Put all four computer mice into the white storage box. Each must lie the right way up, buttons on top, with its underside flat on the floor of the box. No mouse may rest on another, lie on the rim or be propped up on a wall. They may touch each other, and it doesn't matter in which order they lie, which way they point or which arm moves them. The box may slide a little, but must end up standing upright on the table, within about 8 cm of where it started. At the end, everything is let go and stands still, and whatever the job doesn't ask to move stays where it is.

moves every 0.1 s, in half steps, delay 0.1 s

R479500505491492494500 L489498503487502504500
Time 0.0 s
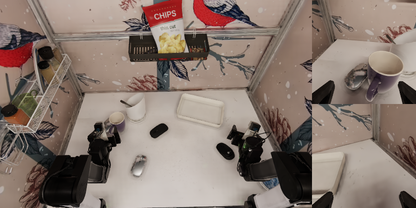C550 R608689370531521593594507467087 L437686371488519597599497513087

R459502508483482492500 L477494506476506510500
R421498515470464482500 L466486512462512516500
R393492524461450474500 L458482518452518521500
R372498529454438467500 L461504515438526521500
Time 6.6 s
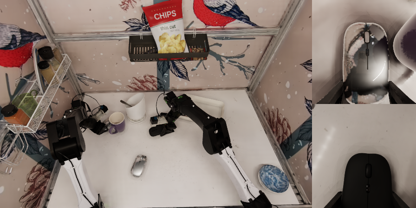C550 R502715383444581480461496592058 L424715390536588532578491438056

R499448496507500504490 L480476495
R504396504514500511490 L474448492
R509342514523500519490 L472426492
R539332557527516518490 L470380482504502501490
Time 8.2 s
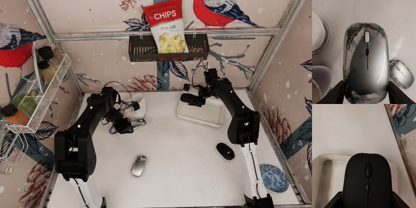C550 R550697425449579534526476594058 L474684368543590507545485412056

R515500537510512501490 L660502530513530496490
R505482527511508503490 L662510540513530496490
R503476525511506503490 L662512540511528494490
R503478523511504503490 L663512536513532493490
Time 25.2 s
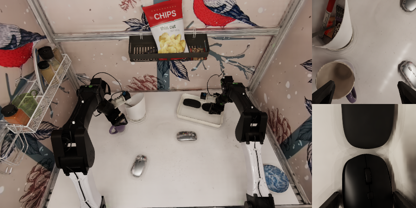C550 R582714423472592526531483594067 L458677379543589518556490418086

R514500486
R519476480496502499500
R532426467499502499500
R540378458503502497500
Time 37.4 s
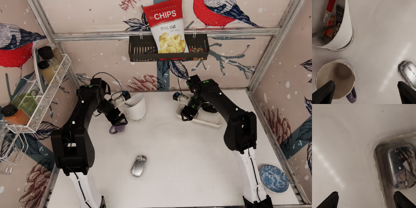C550 R534697389478597507557507582074 L458677379543589518556490418086

R398466393491586494505
R399458397499588496507
R395458396500590497505
R395462393503590497505
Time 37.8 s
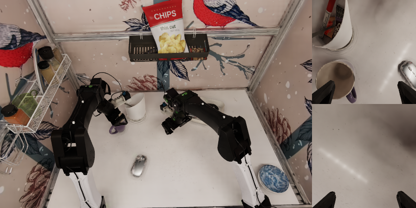C550 R515697370486599506582508556082 L458677379543589518556490418086

R396466391503590497500
R399466391507592498500
R399470394508592500500
R411498400507594498500
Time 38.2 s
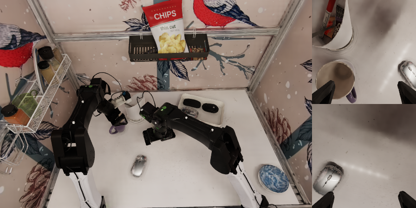C550 R495691351488598513597508523085 L458677379543589518556490418086

R421520404506594497500
R439542416507586496500
R448550427510576498500
R468544450510562498500
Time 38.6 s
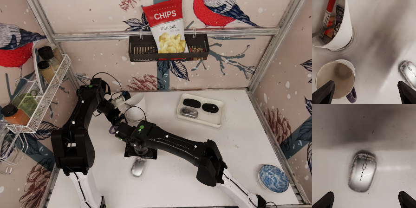C550 R479698335494598517599508487085 L458677379543589518556490418086

R478534468511550500500
R491512492511534500500
R500498506511522500500
R503490508510512501500
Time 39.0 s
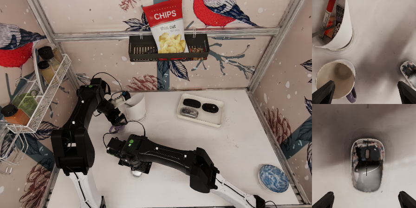C550 R476703330497598519595508470085 L458677379543589518556490418086

R504490507508508500500
R503492506507504498500
R507490504508504497500
R506490503506502497500
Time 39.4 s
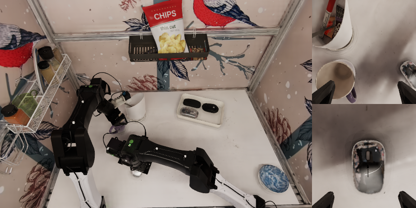C550 R476703331497598521594510467085 L458677379543589518556490418086

R506492500
R503492497
R503492497
R500494497
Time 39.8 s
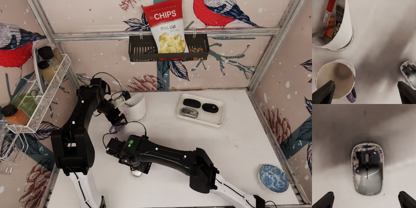C550 R477703331499597523594509467085 L458677379543589518556490418086

R499494499
R497494500
hold
hold
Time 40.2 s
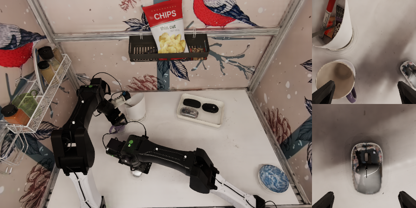C550 R477702331499597523594509467085 L458677379543589518556490418086

hold
R502524507497498494500
R506550514494498486500
R507576515493498482500
R517600514490498476500
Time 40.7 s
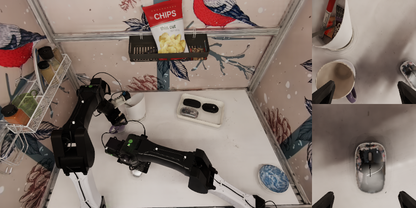C550 R474704332498597523594510467085 L458677379543589518556490418086

R526590505490498476500
R521562507493498485500
R514538508496500493500
R511532508
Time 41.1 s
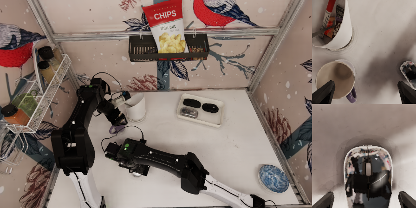C550 R476714332507598520595500467085 L458677379543589518556490418086

R509534508497500497494
R504526510499500501494
R504530510499500501492
R507536510499500499495
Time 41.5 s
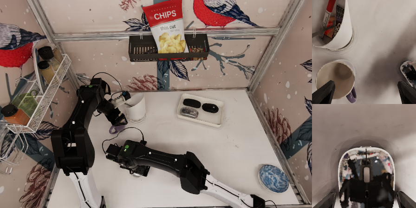C550 R477716331507598520595500468078 L458677379543589518556490418086

R506520508
R506506508
R506506508497500497474
R506508508497500497474
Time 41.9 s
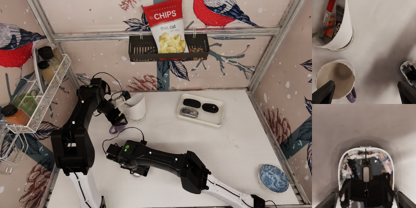C550 R476715332505598521595502468063 L458677379543589518556490418086

R513520507496500493486
R514526505496500493493
R514526505496500493493
R513524507496500493493
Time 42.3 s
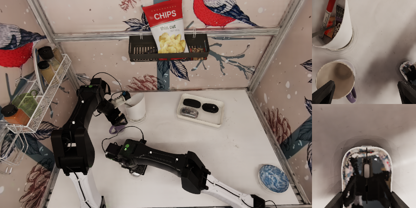C550 R476714332505598521595502468057 L458677379543589518556490418086

R511496505499500499476
R511466503500500503490
R517414508503500511490
R523364514507500518490
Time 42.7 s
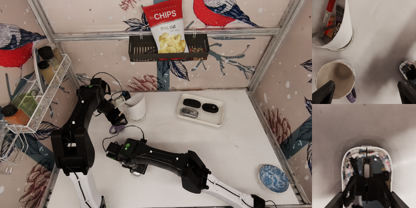C550 R478714332507598520595500468057 L458677379543589518556490418086

R547354540502480513490
R570360563493460504490
R607406582481442490490
R634454588473432479490
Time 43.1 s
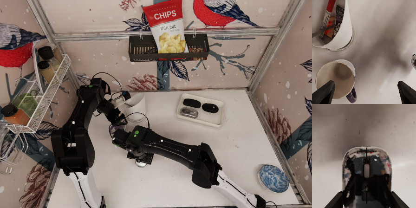C550 R487696342502598519598502478057 L458677379543589518556490418086

R643476583474426483490
R637472574477420495490
R626458572483416509490
R609446586492414523490
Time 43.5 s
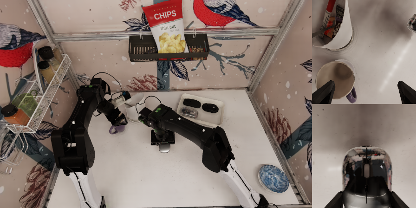C550 R515699357512599503599488508057 L458677379543589518556490418086

R602450593498414528490
R603460595499414527490
R605466596503414525490
R605466593505412527490
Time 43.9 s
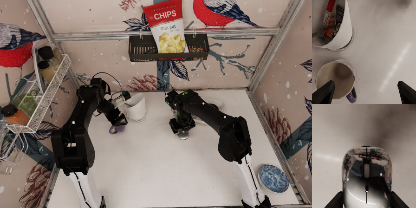C550 R537696373503600499591497541057 L458677379543589518556490418086

R605464593510412527490
R603464597513412527490
R596480590515410525490
R590502579512408522490
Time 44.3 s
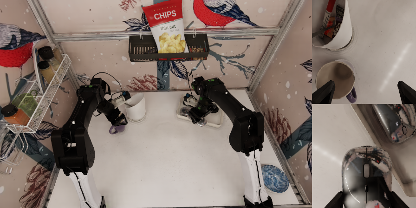C550 R559692391493600504571502570057 L458677379543589518556490418086

R577528564510416518490
R566538558512426517490
R542534543512442517490
R522526535513452515490
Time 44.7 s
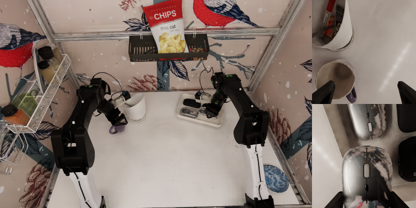C550 R576699400487599503546503589057 L458677379543589518556490418086

R495508523512466514490
R479494519512478514490
R476488516510488513490
R478488514509492511490
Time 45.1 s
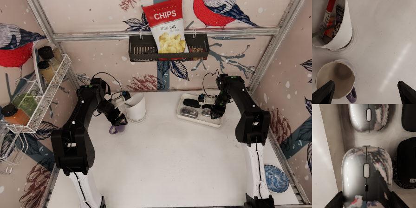C550 R578702401485599502535503594057 L458677379543589518556490418086

R478488514509494511490
R479488513507496510490
R480490512506498508490
R486492509504498507490
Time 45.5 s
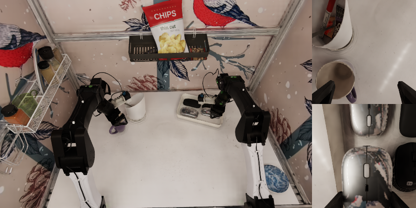C550 R577700403482598505533502594057 L458677379543589518556490418086

R489498503
R493504499
R497504497
R499504496
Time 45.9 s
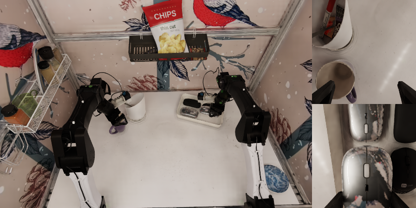C550 R576700404480598506533501595057 L458677379543589518556490418086

R500504494
R500504494
R500504494
R501504496
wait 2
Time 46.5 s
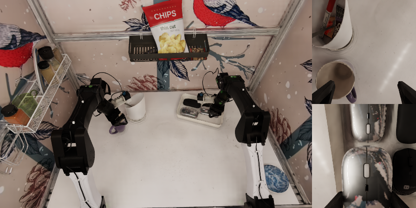C550 R576701403480598505532502595057 L458677379543589518556490418086

hold
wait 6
R510512498
R517526497500496500490
R518536498
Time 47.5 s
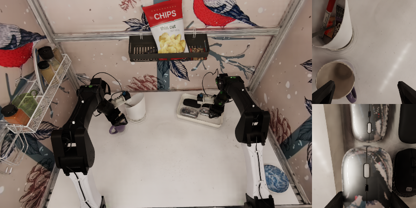C550 R576705401480598502531505595057 L458677379543589518556490418086

R517526508508498500490
R513522515511500500490
R513516518511500500490
R512500522516502501490
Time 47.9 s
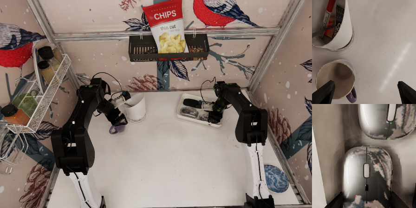C550 R576714400480598499529507595057 L458677379543589518556490418086

R512506520511502500490
R513512515508502500490
R512522514507502498490
R513522513506502500514
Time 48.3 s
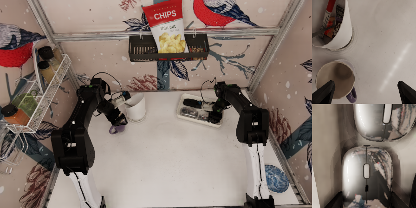C550 R576714400480598502529504596057 L458677379543589518556490418086

R513520513504502499510
R513520513504502499508
R513516507
R513516501
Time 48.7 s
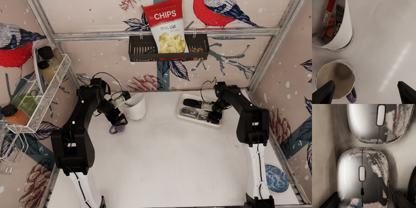C550 R576715402479598505529501596067 L458677379543589518556490418086

R513512501
R518482498
R520450497
R524396490
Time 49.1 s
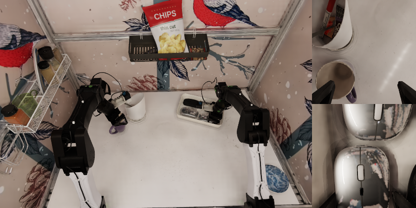C550 R578715402480598505530501595067 L458677379543589518556490418086

R525348483
R512348445497502500520
R498368404493504499520
R486410388490504499511
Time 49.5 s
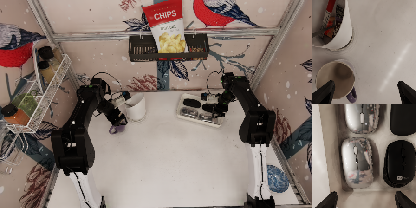C550 R581697399480598506531500595086 L458677379543589518556490418086

R483428411
R481450454
R484468482
R490476499
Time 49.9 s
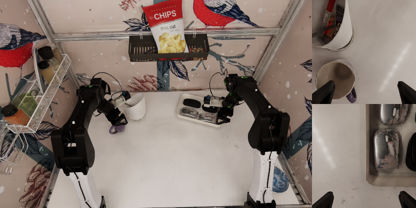C550 R580690388480598503531504595086 L458677379543589518556490418086

R493478499
R494478497
R493478496
R493478496
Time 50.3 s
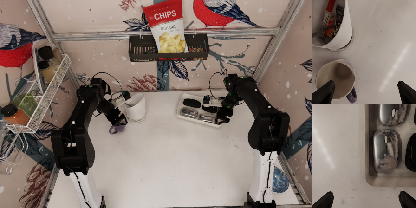C550 R579690389480598503532503595086 L458677379543589518556490418086

R494478497
R496484499
R500494500
hold
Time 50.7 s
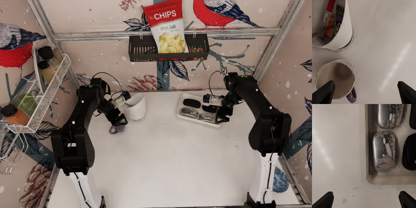C550 R579687388480598506532501595086 L458677379543589518556490418086

hold
hold
hold
hold
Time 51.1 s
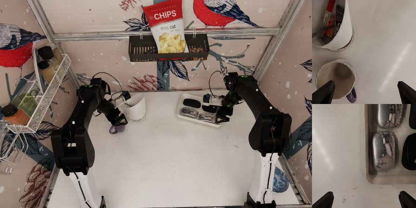C550 R579687388480598506532501595086 L458677379543589518556490418086

hold
hold
hold
hold
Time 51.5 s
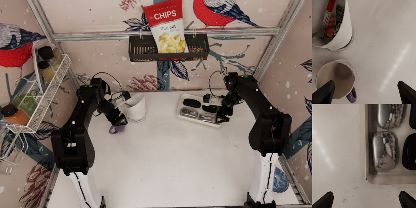C550 R579687388480598506532501595086 L458677379543589518556490418086

hold
hold
hold
hold
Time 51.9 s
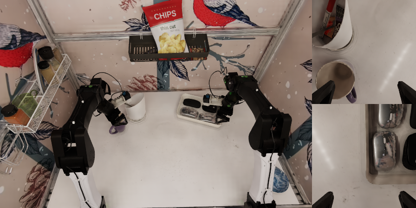C550 R579687388480598506532501595086 L458677379543589518556490418086

done
